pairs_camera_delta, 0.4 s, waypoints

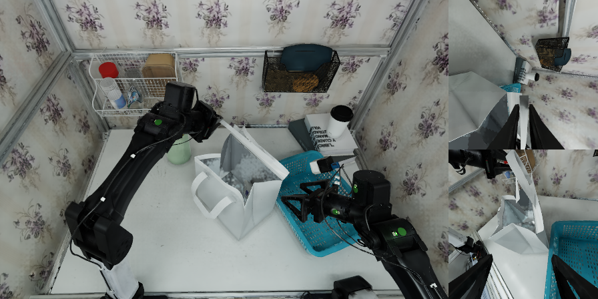R 191 116 695, -71 -17 68, 70 -24 67, 88. L -19 -86 782, 60 -14 79, 41 -80 -45, 13. Camera 886, 0 -65 -76

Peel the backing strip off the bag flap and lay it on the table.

R: rotation rx=-0.1 ry=+0.0 rz=+0.0 grip=+1 | L: position x=-50 y=+4 z=-12 rotation rx=-0.1 ry=+0.5 rz=+2.7 grip=-4
